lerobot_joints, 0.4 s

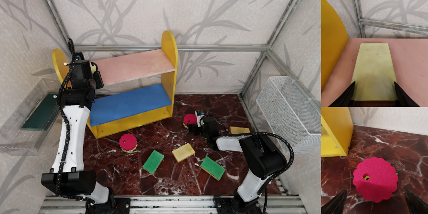R joints 20 102 42 29 4 2, 431 -158 69, 82 23 -52, 27 -96 0, 93. L joints 3 88 108 -44 -16 -7, 434 374 426, 86 32 -40, 35 -94 -1, 58. Camera -116 60 879, 64 0 -77, 0 -100 0
{"right_j1.pos": 20.4, "right_j2.pos": 102.0, "right_j3.pos": 42.1, "right_j4.pos": 28.7, "right_j5.pos": 4.5, "right_j6.pos": 2.2, "right_grip.pos": 99, "left_j1.pos": 3.1, "left_j2.pos": 88.1, "left_j3.pos": 108.2, "left_j4.pos": -44.2, "left_j5.pos": -16.0, "left_j6.pos": -6.7, "left_grip.pos": 62}

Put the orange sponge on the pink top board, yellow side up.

{"right_j1.pos": 20.4, "right_j2.pos": 102.7, "right_j3.pos": 42.3, "right_j4.pos": 29.4, "right_j5.pos": 4.9, "right_j6.pos": 2.6, "right_grip.pos": 100, "left_j1.pos": 3.4, "left_j2.pos": 87.1, "left_j3.pos": 106.8, "left_j4.pos": -44.0, "left_j5.pos": -15.6, "left_j6.pos": -6.3, "left_grip.pos": 48}
